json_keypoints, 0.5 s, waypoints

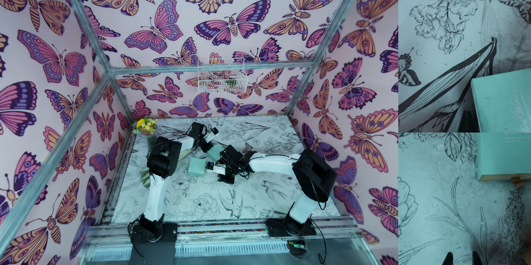R 234 -12 55, 8 45 -89, 98 -21 -2, 22. L 462 11 41, 32 -62 -71, -89 -45 -1, 0. Camera -148 90 872, 65 0 -76, -3 -100 -2
{"right": {"points": [224.0, -65.6, 161.7, 213.4, -7.7, 55.0, 254.3, -16.6, 54.3]}, "left": {"points": [423.5, 85.4, 126.7, 453.4, 6.3, 41.0, 471.2, 15.4, 41.2]}}

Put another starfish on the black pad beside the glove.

{"right": {"points": [140.8, -24.2, 148.4, 103.0, 26.2, 44.1, 143.1, 38.9, 44.2]}, "left": {"points": [423.0, 85.6, 121.7, 452.5, 7.2, 35.2, 470.3, 16.4, 35.2]}}
